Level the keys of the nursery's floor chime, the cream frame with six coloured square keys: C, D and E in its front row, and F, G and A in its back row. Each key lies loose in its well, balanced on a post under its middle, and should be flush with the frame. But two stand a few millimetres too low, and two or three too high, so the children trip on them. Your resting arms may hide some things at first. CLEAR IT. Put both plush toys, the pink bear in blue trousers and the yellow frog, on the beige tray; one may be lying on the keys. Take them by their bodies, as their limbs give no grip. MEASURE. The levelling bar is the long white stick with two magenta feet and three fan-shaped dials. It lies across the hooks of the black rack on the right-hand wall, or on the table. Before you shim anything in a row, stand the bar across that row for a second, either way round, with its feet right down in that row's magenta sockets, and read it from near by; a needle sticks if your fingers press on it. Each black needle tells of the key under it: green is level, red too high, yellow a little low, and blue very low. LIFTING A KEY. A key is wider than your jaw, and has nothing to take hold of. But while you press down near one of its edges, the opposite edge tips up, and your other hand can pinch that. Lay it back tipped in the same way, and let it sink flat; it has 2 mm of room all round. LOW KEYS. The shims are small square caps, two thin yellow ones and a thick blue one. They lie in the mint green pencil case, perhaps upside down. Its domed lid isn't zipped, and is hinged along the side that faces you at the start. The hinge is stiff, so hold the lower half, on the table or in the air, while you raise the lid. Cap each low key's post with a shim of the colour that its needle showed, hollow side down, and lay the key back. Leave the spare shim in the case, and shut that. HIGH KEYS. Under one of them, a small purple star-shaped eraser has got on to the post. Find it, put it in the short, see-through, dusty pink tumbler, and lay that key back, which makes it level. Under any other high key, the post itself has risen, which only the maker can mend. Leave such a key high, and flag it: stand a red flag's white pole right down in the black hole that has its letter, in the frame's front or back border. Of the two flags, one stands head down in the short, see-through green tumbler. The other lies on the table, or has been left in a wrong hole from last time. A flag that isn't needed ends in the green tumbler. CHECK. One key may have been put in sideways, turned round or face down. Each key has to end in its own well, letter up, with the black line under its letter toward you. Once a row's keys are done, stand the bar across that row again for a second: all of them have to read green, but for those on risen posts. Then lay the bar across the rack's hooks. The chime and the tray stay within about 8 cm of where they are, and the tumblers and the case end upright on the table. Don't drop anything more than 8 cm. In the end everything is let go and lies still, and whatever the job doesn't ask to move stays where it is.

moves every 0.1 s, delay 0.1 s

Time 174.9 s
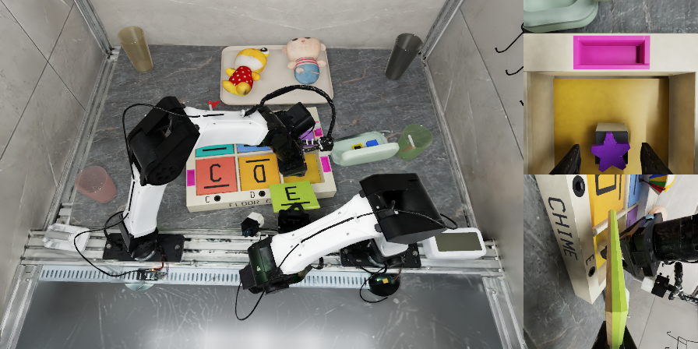C563 R522679319518548586494414550008 L528701357540592505511501401045

hold
L500499500500499499495
L500499500500500499495
L500499500500500500494
L500498500500500500494
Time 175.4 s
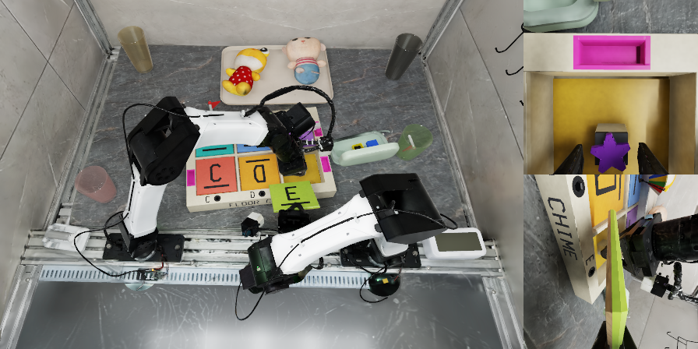C563 R522679319518548586494414550008 L528701357540591505512501401039

L500498500500500500494
L500498500500500500494
L500498500500500500494
L500498500500500500494
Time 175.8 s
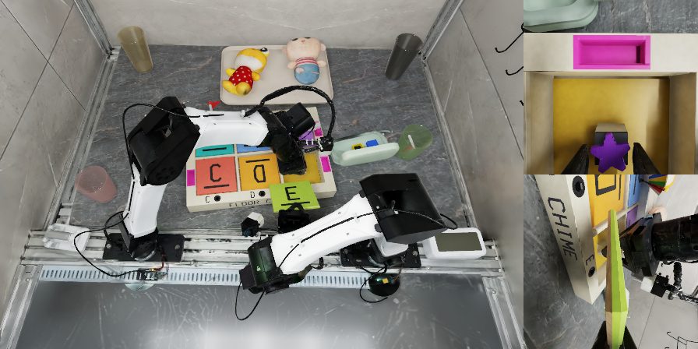C563 R522679319518548586494414550008 L528701357540591505512501401030

L500498500500500500494
L500498500500500500494
L500498500500500500495
L500498500500500500495
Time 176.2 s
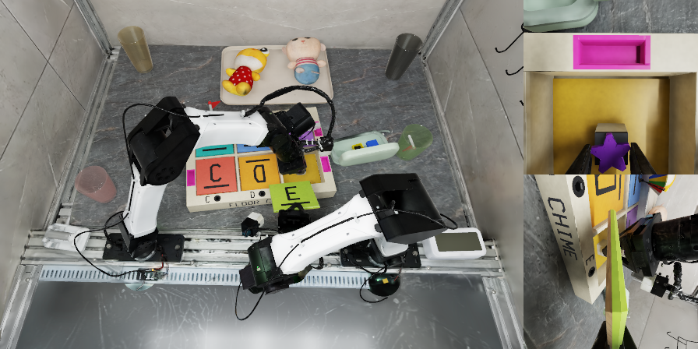C563 R522679319518548586494414550008 L528701357540591505512501401028

L500498500500500500507
hold
hold
L501498500
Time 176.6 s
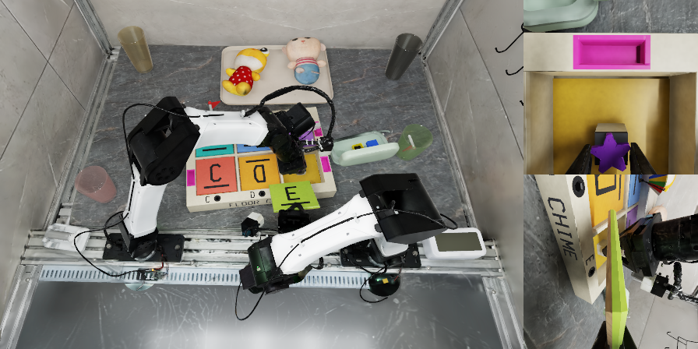C563 R522679319518548586494414550008 L528701357540591505512501401028

hold
L501498501
L501498501
L502498501
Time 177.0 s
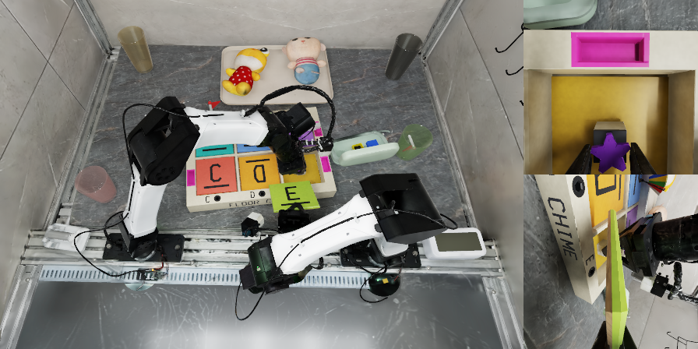C563 R522679319518548586494414550008 L528701357539592505512500401028

L502498501
L502498501
L502499501
L501499501
hold
L501488501
L501477501
L487468499499495500500
L471464495498491501500
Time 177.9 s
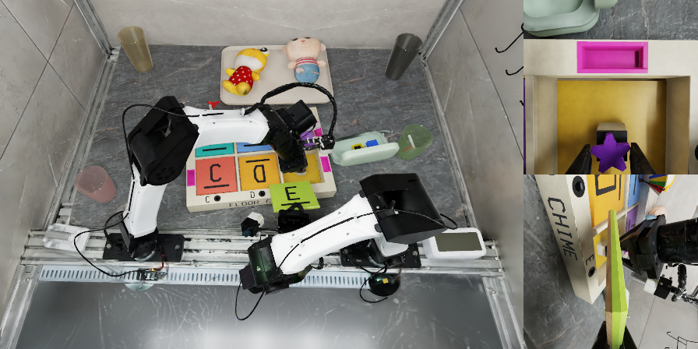C563 R522679319518548586494414550008 L529697358540591505512501401028

L448468491495484503500
L431478489493479505500
L420491490492474508500
L418497491491473509500
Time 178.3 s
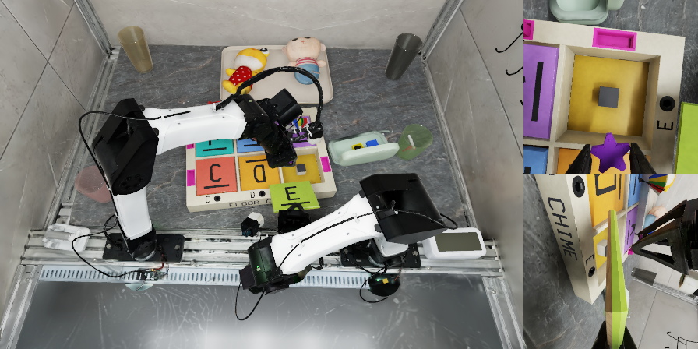C563 R522679319518548586494414550008 L514685355540591509528497404028

R505500514501499498493 L419499490491472509500
R510501529503498496493 L420499490491472509500
R515501546505497494493 L419500489491472509500
R516498558506496496493 L419502487491473509500
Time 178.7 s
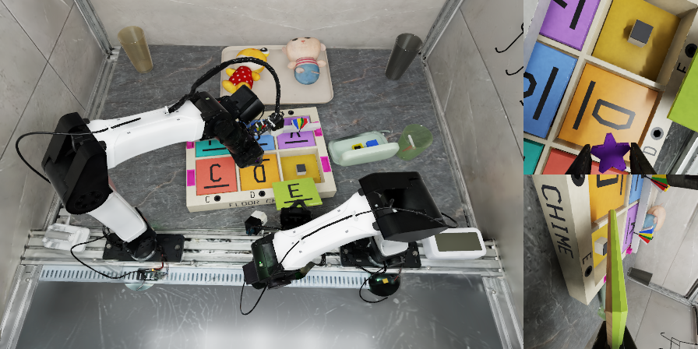C563 R527681326521545587487413548008 L491681354534593513553493416028

R512497560506493497493 L418504485490473509500
R508497559507491497493 L419505483490474509500
R496505543506491499493 L419505482489474509500
R486512529506492500493 L420506480488475509500
